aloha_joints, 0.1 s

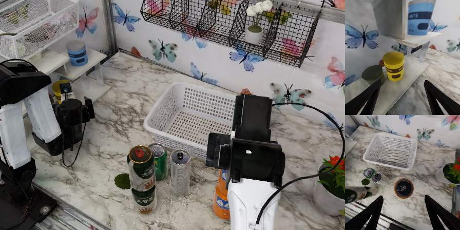R joints 21 55 72 -63 1 1, 234 -217 284, 64 25 -73, 36 -93 0, 87. L joints -7 102 11 77 -53 -9, 318 399 90, 69 71 -14, 72 -70 -2, 89. Camera -229 -328 823, 62 37 -69, 51 -86 0
[-0.126, 1.779, 0.199, 1.349, -0.922, -0.163, 0.95, 0.372, 0.963, 1.254, -1.104, 0.014, 0.011, 0.93]

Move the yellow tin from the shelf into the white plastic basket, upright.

[-0.106, 1.814, 0.230, 1.359, -0.983, -0.171, 0.95, 0.379, 0.962, 1.256, -1.094, 0.023, 0.020, 0.95]
